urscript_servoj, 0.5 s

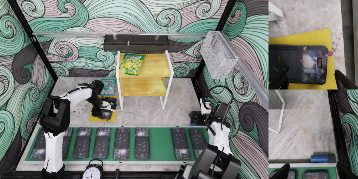R joints -32 75 46 -24 -22 -25, 314 -432 142, 69 1 -72, 0 -100 -1, 89. L joints -17 125 94 -57 14 82, 391 132 40, -2 -24 -97, -98 18 -2, 78. Camera -130 -60 887, 65 -1 -76, 0 -100 1
servoj([-0.5656, 1.3029, 0.8043, -0.4170, -0.3828, -0.4354]) # right
rq_move(9) # right
servoj([-0.3000, 2.1766, 1.6474, -0.9895, 0.2428, 1.4280]) # left
rq_move(40) # left

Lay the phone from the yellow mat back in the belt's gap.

rq_move(8) # right
servoj([-0.3023, 2.1886, 1.6449, -0.9744, 0.2412, 1.4241]) # left
rq_move(38) # left
